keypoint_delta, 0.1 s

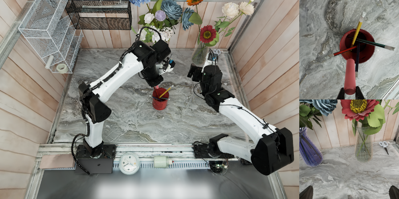R 260 628 526, 7 30 95, 99 10 -11, 94. L 22 642 440, 17 97 15, 51 4 -86, 13. Camera 881, 0 88 48, 100 0 0

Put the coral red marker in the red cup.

R500500500 L512537515490501478516504460
